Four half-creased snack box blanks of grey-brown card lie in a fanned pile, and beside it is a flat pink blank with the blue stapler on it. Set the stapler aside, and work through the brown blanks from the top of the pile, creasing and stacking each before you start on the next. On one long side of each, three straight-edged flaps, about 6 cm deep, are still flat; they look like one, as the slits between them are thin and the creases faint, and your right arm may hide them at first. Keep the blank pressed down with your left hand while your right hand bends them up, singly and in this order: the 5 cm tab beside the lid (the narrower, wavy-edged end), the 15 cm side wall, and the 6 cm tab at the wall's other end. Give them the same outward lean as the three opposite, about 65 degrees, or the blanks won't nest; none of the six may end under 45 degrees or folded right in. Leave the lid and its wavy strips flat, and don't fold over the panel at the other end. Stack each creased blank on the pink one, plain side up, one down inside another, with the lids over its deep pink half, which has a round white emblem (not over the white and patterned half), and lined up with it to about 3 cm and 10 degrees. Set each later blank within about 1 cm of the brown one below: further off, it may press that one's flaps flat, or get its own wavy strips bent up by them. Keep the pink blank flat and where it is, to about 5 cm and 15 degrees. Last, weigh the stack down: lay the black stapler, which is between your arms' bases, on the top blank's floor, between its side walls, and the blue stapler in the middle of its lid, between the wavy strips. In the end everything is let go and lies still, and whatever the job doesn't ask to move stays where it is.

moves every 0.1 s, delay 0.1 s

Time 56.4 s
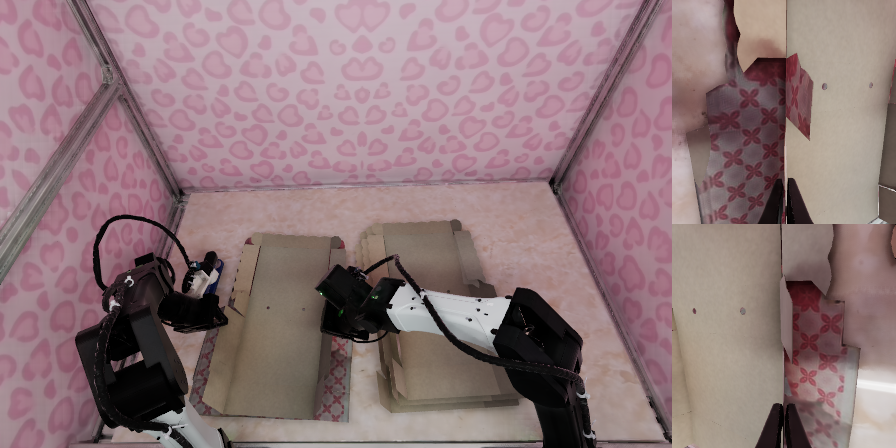C551 R486709346460588526590544492001 L426708350546587518589454495001

R500497503 L502498500
R500497503 L501499500
R500497503
R500497502
R500498502
R499497502
R499498502
R499498502
R499498502500500501514 L500499500500500500514
R499498502500500501507 L500499500500500500507
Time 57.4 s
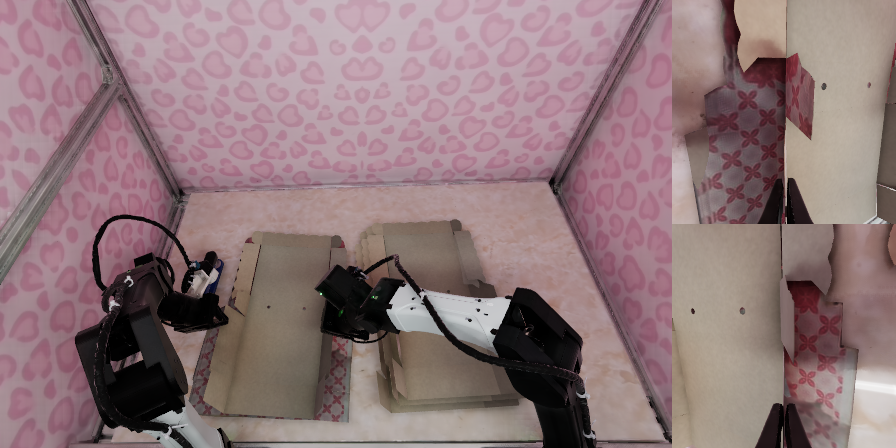C551 R486709346460588526590543492003 L426708350547586519588453494002

R499498501
R499498499
R499499499 L498500502
R499499499 L498500502
L499500502
R499499499 L499500502
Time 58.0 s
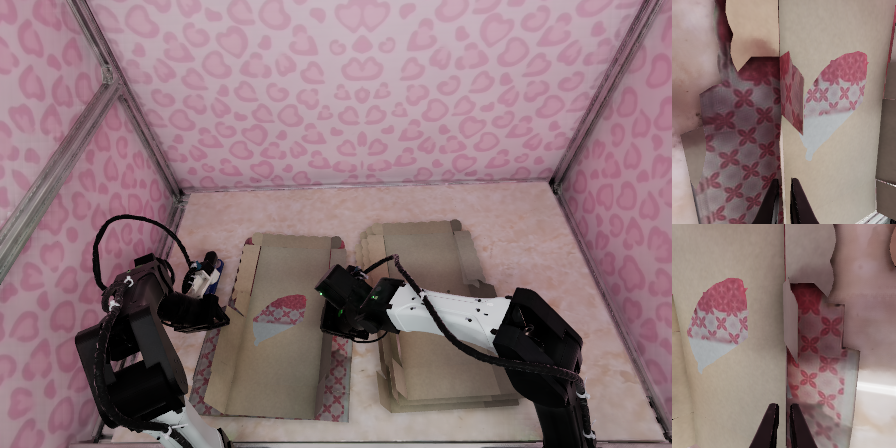C551 R486708347460587527590544493007 L426708350547586518588453492006

hold
R499499499
hold
hold
R499498499500500500507 L499499500500500501507
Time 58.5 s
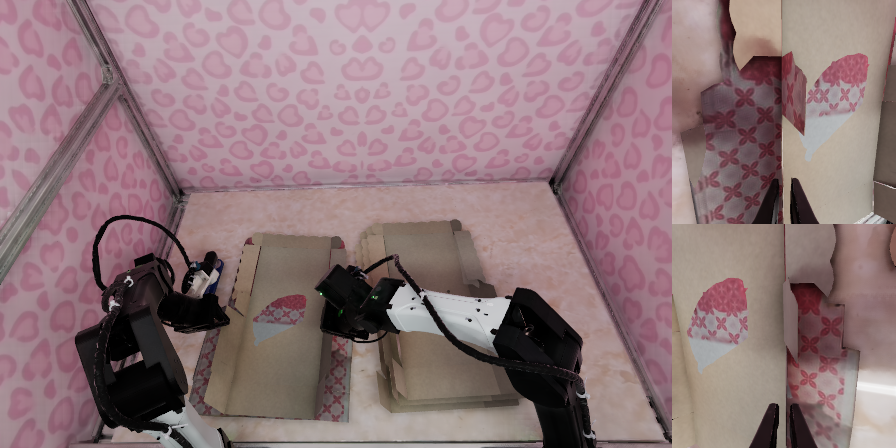C551 R486708347460587527590544493007 L426708350547586518588453494006

R499498499500500500507 L499499500500501501507
R501488499500500500516 L498489500500501501516
R503480500500500500513 L497480500500501501513
R507458499500500500513 L494460499500500500513
R511440497500500500507 L492444495499501500507
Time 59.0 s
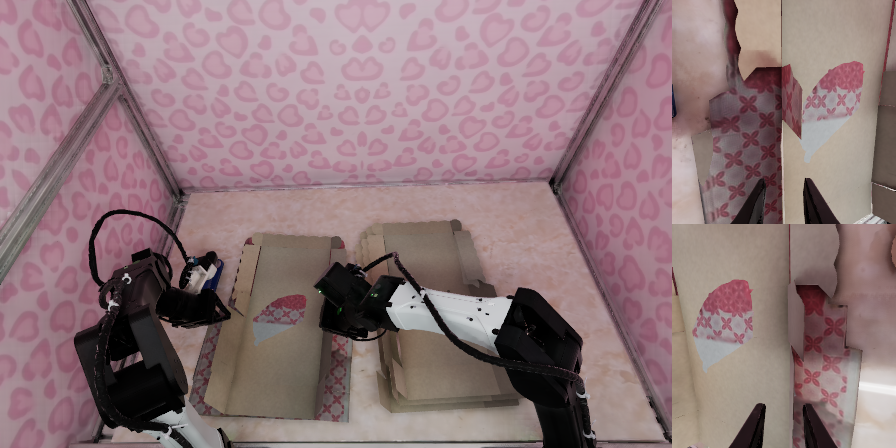C551 R485707347459587527590544493024 L425705352547586520588454494024

R511447496 L495454492
R511465496 L500473488497501499500
R512491495498500497500 L506493483495502498500
R510505495497499495500 L505500486495502498500
R507505496498499496500 L503500491497502499500
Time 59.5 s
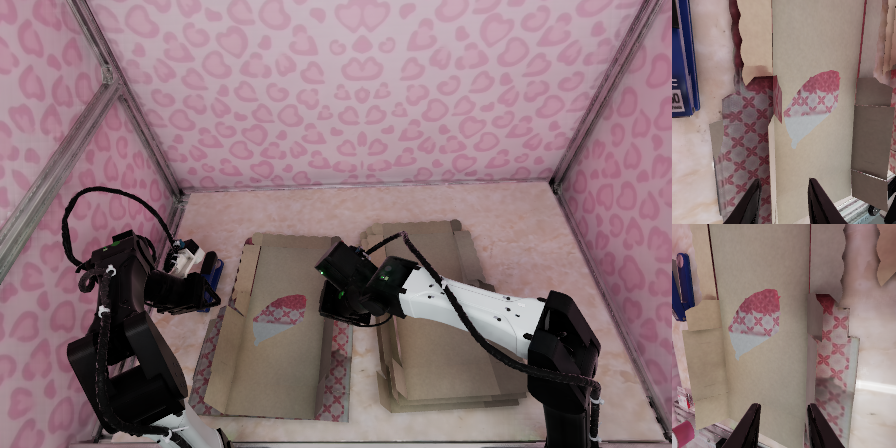C551 R486691347458586528588546493031 L423691353546586521589454494031

R504502498 L502500493
L501501495
L500501496
L499501498
hold
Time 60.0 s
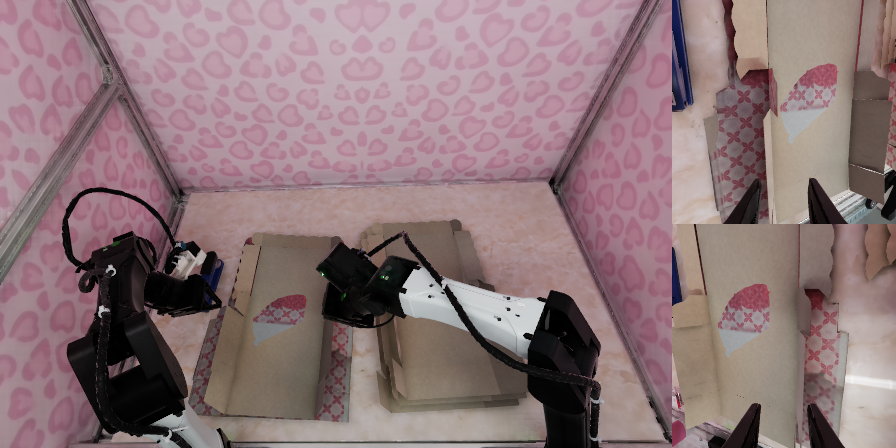C551 R488692346460588526590543493031 L424691351547586519588453494031

hold
hold
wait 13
R511499504500499501507 L514500504503499504500
R523499507499499502507 L528500508505498507500
R530499507499498502500 L535499512506498509500
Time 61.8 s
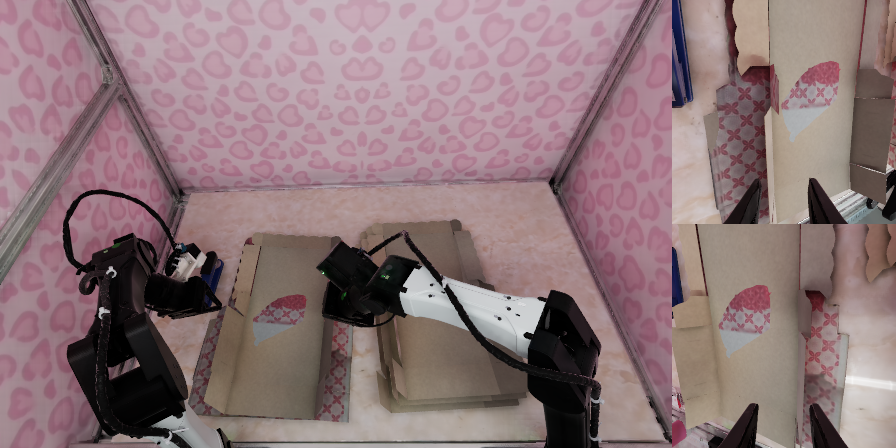C551 R489692347459587526590544493035 L425692350546587518589454494031

R535500504499497500507 L538496514506497508500
R532501501499496500507 L535499512504494507500
R533504500499495499500 L537501507501493506500
R525506497498495499500 L527501507501493504500
R526506498498496499507 L527499507501493504500
